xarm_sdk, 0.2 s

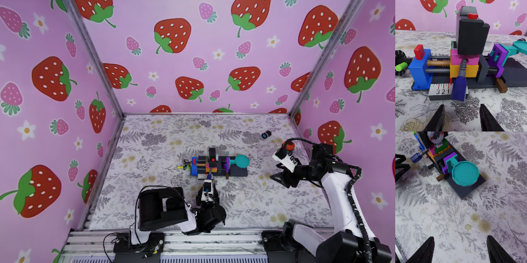R 231 -272 182, 42 52 -74, 77 -63 -1, 63. L 220 9 65, 97 -14 -21, -13 -99 7, 42. Camera -123 66 883, 64 0 -77, -1 -100 0
right.set_servo_cartesian([230.9, -271.7, 182.2, -179.3, -41.9, 50.3])
right.set_gripper_position(581)
left.set_servo_cartesian([220.1, 9.4, 65.5, 160.5, -77.2, 11.8])
left.set_gripper_position(383)

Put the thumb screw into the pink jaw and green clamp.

right.set_servo_cartesian([230.9, -271.4, 182.1, -179.3, -41.9, 50.3])
right.set_gripper_position(582)
left.set_servo_cartesian([228.9, 11.4, 62.7, 163.5, -78.8, 5.7])
left.set_gripper_position(389)
